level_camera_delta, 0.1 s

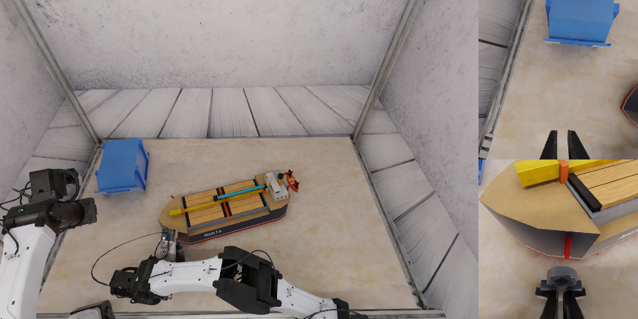R -199 817 338, 9 61 79, 99 1 -12, 7. L -430 663 389, -15 84 53, 97 2 25, 9. Camera 865, 0 75 66, 100 1 0

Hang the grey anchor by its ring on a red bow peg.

R503493505504500500493 L500500500500500500499
